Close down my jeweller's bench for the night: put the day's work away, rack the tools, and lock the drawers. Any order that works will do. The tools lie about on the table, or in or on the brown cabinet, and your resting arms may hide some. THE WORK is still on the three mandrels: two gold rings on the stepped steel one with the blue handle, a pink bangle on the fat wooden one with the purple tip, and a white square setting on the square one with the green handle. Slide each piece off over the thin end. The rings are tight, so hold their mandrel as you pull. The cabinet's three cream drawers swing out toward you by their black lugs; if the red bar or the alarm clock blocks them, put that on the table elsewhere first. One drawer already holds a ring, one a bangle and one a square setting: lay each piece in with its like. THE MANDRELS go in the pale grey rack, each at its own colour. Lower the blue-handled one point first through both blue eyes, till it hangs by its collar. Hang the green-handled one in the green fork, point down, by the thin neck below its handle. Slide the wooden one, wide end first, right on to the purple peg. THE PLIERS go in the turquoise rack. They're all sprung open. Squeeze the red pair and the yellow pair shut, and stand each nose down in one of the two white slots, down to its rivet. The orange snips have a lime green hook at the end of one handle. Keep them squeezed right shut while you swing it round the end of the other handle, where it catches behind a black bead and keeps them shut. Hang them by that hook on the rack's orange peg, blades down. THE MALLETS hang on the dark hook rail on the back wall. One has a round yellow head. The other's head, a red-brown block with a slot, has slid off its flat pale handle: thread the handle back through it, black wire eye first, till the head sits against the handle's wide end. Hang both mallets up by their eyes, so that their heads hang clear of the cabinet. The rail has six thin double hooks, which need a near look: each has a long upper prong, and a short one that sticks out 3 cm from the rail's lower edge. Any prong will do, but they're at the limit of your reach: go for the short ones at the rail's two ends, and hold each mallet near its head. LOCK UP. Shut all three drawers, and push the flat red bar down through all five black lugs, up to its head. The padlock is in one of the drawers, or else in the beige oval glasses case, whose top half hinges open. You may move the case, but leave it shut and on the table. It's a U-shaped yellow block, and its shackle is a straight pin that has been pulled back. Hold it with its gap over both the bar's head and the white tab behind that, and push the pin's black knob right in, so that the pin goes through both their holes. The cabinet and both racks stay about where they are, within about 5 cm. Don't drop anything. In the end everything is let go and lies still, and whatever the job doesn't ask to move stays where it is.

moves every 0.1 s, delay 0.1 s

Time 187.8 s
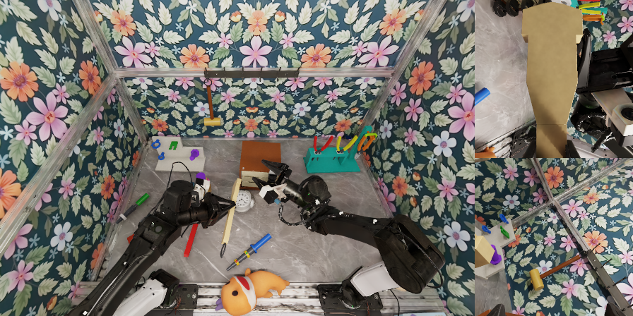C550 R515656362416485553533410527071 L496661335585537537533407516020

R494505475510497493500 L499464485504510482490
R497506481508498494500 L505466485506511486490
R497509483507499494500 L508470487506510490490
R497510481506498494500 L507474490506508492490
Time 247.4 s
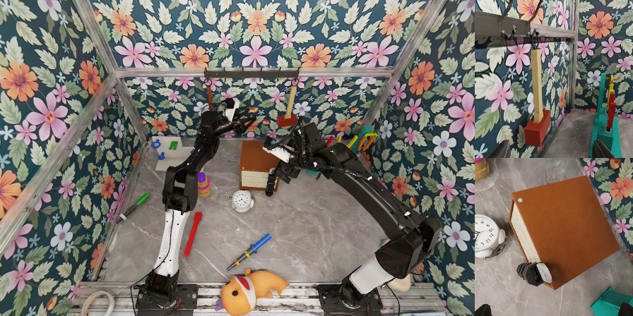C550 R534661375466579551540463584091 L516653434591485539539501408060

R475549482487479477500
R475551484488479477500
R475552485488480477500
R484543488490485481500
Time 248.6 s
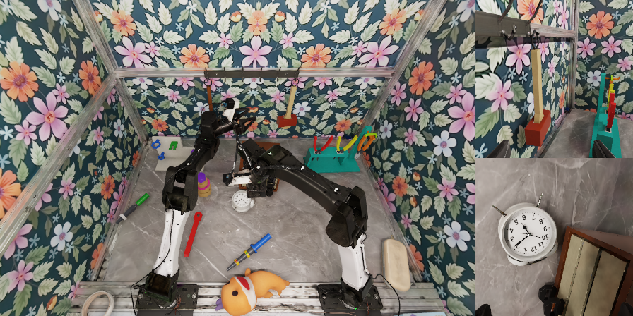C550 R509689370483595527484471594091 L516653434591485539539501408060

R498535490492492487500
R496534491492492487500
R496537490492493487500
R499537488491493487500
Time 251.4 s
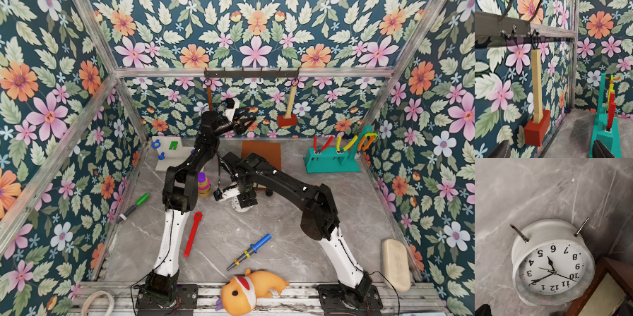C550 R505707368497599516467484593091 L516653434591485539539501408060

R498521507
R498518507
R499516506
R500517505
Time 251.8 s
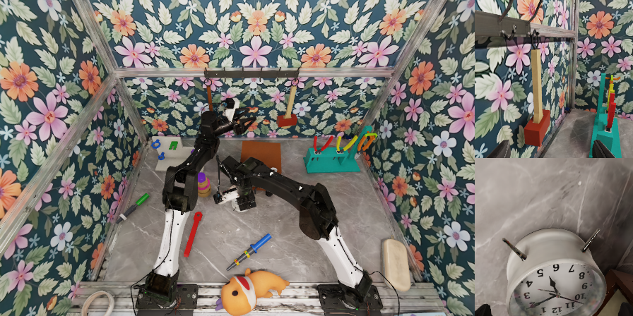C550 R504712369496599517467483593091 L516653434591485539539501408060

R501518504
R501518504
R501518504
R501517504
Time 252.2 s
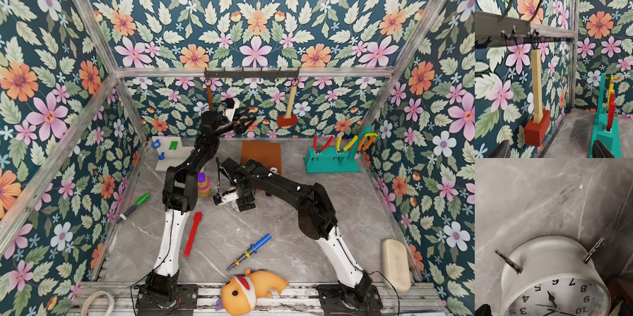C550 R503715369496599517467483593091 L516653434591485539539501408060

R502515504
R502512503
R503509503
R503508502
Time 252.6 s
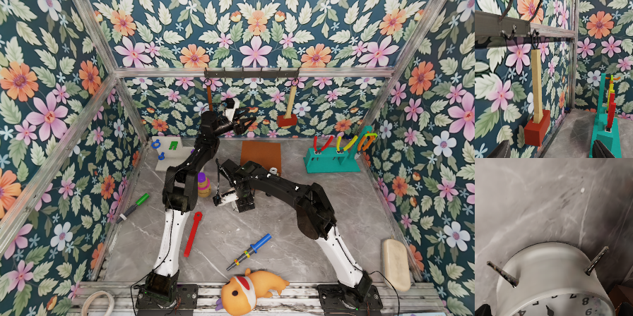C550 R503717369496598517467483593091 L516653434591485539539501408060

R504508502
R504508502
R504507502
R502504502
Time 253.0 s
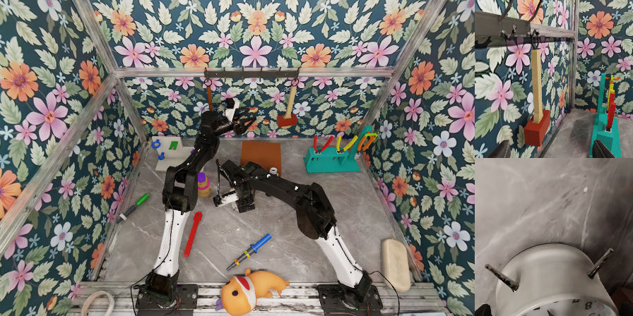C550 R503718370496599517467483593091 L516653434591485539539501408060

R501502501
hold
hold
hold
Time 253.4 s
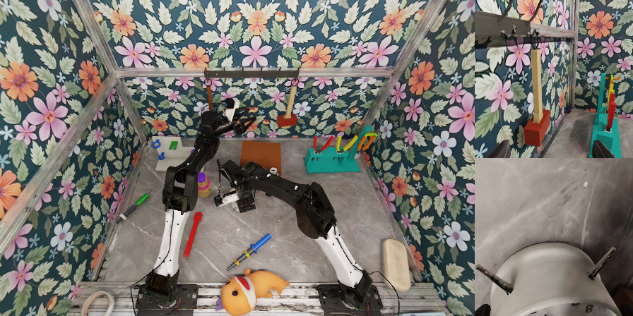C550 R504719370496599517467483593091 L516653434591485539539501408060

hold
hold
R500499500500499500460
R500499499500499500460
R500499500500499500460
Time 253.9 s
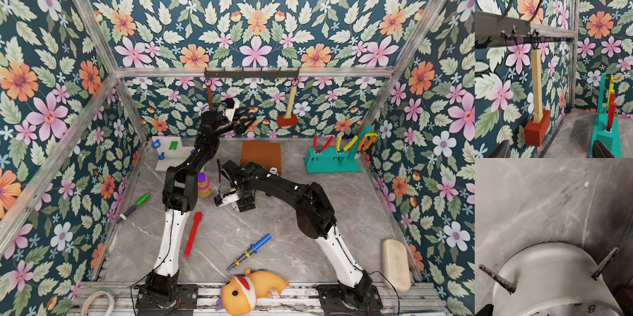C550 R504719370496599517467483593086 L516653434591485539539501408060

R500500500500499500460
R500500500500499500460
hold
hold
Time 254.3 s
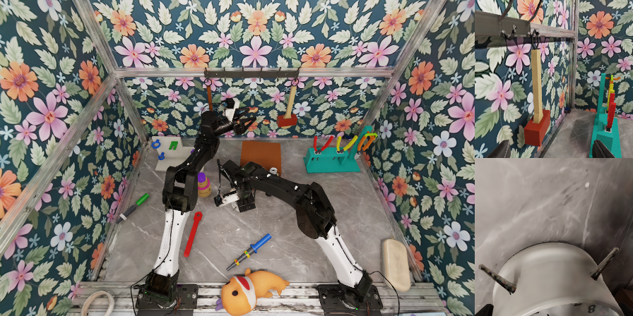C550 R504719370496599516466483593086 L516653434591485539539501408060

hold
hold
R501481499
R503462498
R517450493500504501490
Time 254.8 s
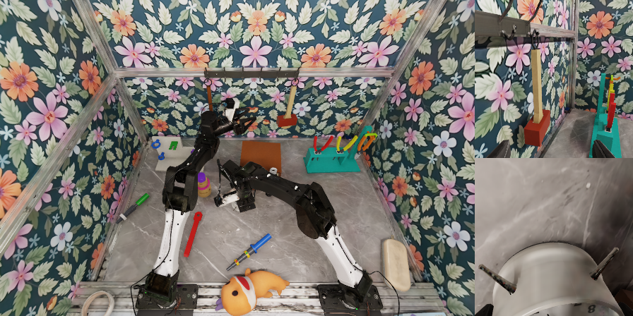C550 R504718369497599515465485593086 L516653434591485539539501408060

R530443489501506502490
R541446484500508502490
R544445484501509503490
R538448487502510504490
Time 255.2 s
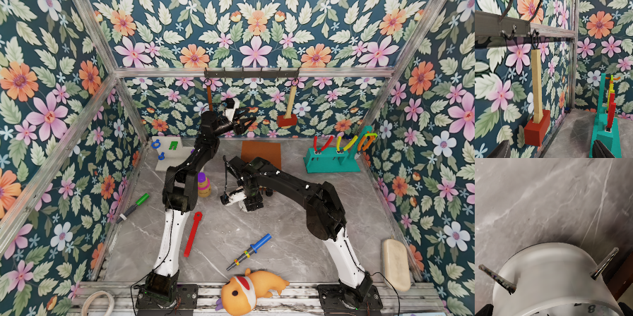C550 R515707365500599513469488594086 L516653434591485539539501408060

R524462491503508504490
R524467490502508503490
R528470488501508503490
R536466487501510503490
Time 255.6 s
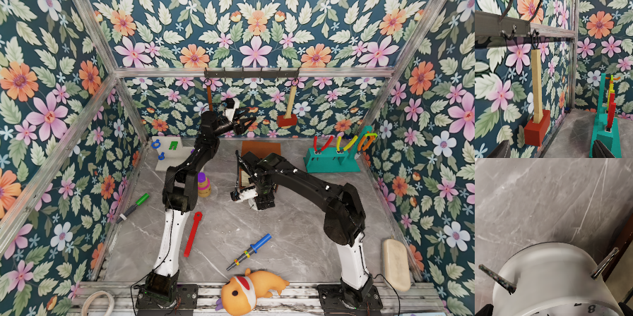C550 R523702362500599512474489596086 L516653434591485539539501408060

R528466492502508503490
R528465492503509504490
R530468491502509503490
R539470487501511503490
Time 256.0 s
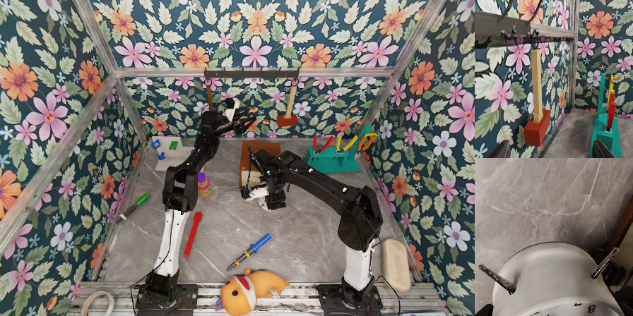C550 R533696359500599511481489598086 L516653434591485539539501408060

R529472491502509503490
R531473492502509503490
R532475491501510502490
R540476489500511502490
